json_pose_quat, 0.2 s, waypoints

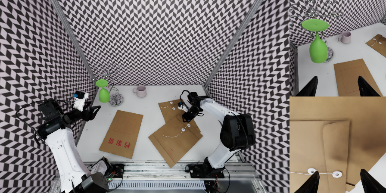R 331 -256 57, 1 7 -100, 62 -79 -5, 68. L 281 359 317, 82 -38 -44, -42 -91 1, 68. Camera -42 66 798, 63 1 -78, 0 -100 -1
{"right": {"position": [0.331, -0.256, 0.057], "rotation": [0.030, -0.945, -0.325, -0.018], "gripper": 0.068}, "left": {"position": [0.281, 0.359, 0.317], "rotation": [0.118, 0.829, -0.178, 0.517], "gripper": 0.068}}

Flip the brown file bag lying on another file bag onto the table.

{"right": {"position": [0.322, -0.257, 0.052], "rotation": [0.027, -0.949, -0.315, 0.019]}, "left": {"rotation": [0.115, 0.828, -0.180, 0.518]}}
